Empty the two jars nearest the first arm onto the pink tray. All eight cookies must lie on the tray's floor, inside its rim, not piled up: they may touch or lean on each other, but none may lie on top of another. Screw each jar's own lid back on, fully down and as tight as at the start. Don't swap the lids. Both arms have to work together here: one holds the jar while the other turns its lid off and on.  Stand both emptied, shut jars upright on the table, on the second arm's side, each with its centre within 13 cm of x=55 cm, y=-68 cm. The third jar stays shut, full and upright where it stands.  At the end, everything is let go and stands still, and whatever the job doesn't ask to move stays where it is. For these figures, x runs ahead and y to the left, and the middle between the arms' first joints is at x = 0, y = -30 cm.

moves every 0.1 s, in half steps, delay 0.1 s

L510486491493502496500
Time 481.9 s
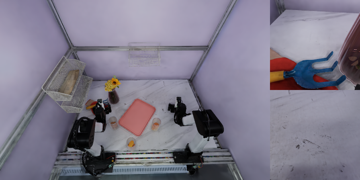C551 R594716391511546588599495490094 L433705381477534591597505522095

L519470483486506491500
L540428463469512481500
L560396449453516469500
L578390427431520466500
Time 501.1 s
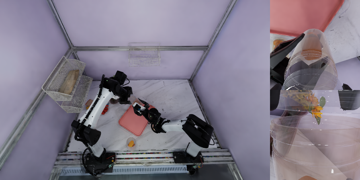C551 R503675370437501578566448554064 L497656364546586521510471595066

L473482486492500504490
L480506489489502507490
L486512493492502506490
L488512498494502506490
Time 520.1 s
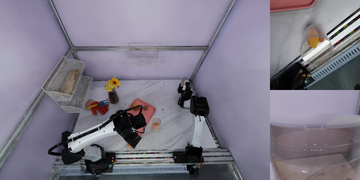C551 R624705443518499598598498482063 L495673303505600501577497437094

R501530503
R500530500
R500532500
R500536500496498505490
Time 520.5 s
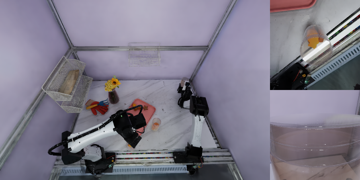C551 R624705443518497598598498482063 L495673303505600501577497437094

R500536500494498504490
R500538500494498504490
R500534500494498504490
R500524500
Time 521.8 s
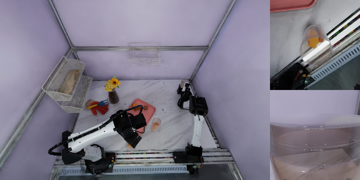C551 R624710443518499598598500482068 L496673303505600501577497436094

R500500500500500500521 L504550499499500504500
L504574499497500508500
L506586500498500506500
L512588502499500504500
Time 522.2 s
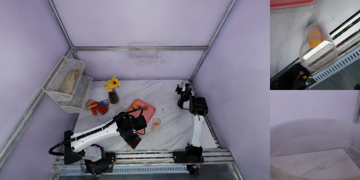C551 R624710443518499598598500482093 L495681303501600499577499436094

R497494484494500500500 L516580503
R494488468489500501500 L518570504500500500500
R487470426478500503500 L515552505
R481442396471500505500 L514538503
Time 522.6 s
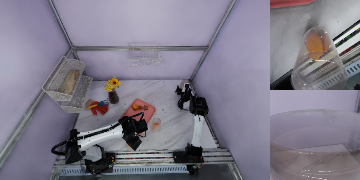C551 R624712440518504598598500482093 L496692303498600498577500436094

R480402387475500504500 L508524501
R480384394480500502500 L503516499
R483410409480500502500 L499512497
R486448419476500502500 L497512497
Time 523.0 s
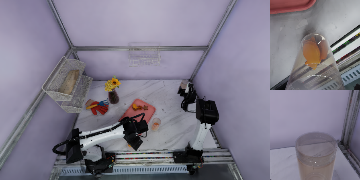C551 R621693424518511598598500482093 L498694304500600499577499436094

R489490439473500504500 L495512496
R491514452473500504500 L495512496
R494528468478500503500 L495510496
R496530475482500502500 L497506497
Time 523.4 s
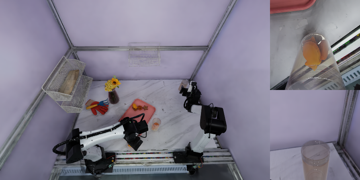C551 R619685416517517597598500482093 L497695303500600499577500436094

R496524480487500500500
R498514482492500499500
R497508484
R498506487
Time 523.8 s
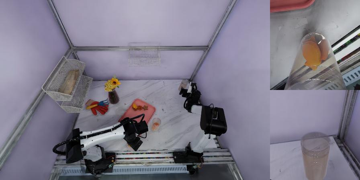C551 R619688415517522596598500482093 L497696303499600499577500436094

R498502489
R500500494
R499498496
hold
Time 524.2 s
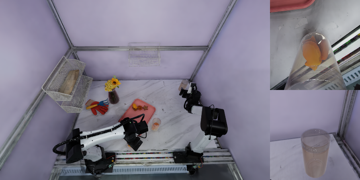C551 R619688414517523596598500482093 L497696303499600499577500436094

hold
hold
hold
L500500500499500502460
L500500500499500502460
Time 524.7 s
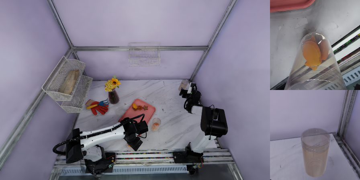C551 R619688414517523596598499483093 L497696303499600499577500436084

L500500500499500502476
L500500500499500502485
L500500500499500502485
L500500500499500502485
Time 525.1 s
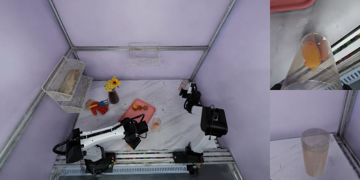C551 R619688414517523596598499483093 L497696303499600499577500436067

R486494493501496498500 L499480502
R470488483501492498500 L499462502
R435472461502482494500 L501420511501498498490
R404458446503472491500 L502382520503494492490
R375450434505462487500 L497382563506482483490
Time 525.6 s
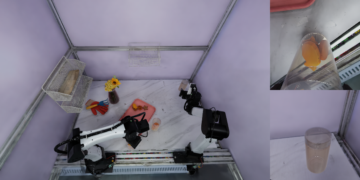C551 R615686409514523596599498486093 L498689304499600499577500436067

R367448431505458487500 L490402598508468477490
R368456429503458486500 L484434626505460474490
R369464427499458485500 L494450633505462468490
R367476425498458482500 L509454640505464460490
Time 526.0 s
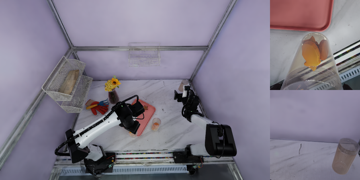C551 R594674397495516599599491506093 L497675321510599505589493455067

R368486423498460482500 L518452646507464454490
R369500419498460480500 L529448650509466448490
R372510418499462478500 L533446651510468446490
R376518417502466475500 L533448632511472449490
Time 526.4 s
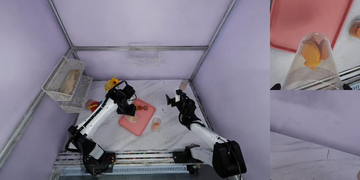C551 R571667383472512595594482530093 L495670344524597510595479479067

R381520417507468475500 L532448615510476453490
R384526418511472474500 L530454580509484461490
R388526419514474473500 L528456560511490468490
R387522423519476475500 L524464536510496476490
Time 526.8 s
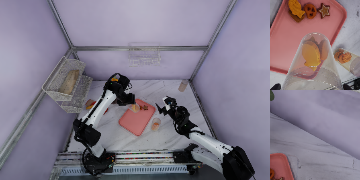C551 R548669367452513587582470549093 L496667360537592515593464493067

R387512427524478479500 L521468524510500482490
R386506450527482484500 L518470521510500484490
R386506469525486488500 L516472520511500487490
R399500512525494496500 L514474520511502487490
